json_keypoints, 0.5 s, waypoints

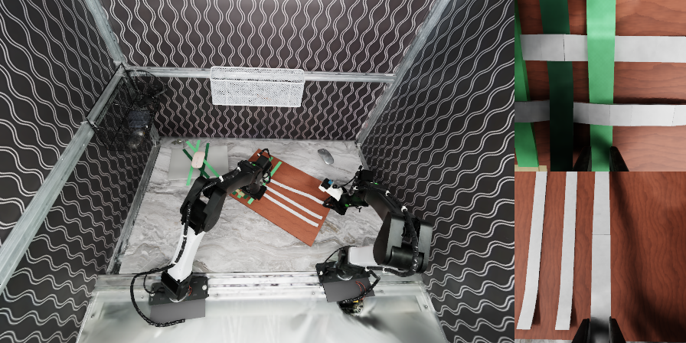R 256 -302 77, 35 44 -82, 76 -65 -2, 14. L 354 -2 26, 15 -10 -98, -64 -77 -2, 14. Camera -142 83 885, 59 -11 -80, -12 -99 4
{"right": {"points": [213.4, -354.9, 175.5, 243.0, -290.9, 76.9, 268.7, -313.0, 76.2]}, "left": {"points": [336.0, 10.7, 144.3, 343.4, -15.0, 26.0, 365.2, 11.3, 26.6]}}

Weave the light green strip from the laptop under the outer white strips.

{"right": {"points": [213.8, -355.5, 175.9, 246.2, -293.8, 77.1, 268.0, -312.3, 76.9]}, "left": {"points": [337.1, 7.8, 145.2, 346.2, -17.0, 27.3, 363.6, 3.7, 27.4]}}
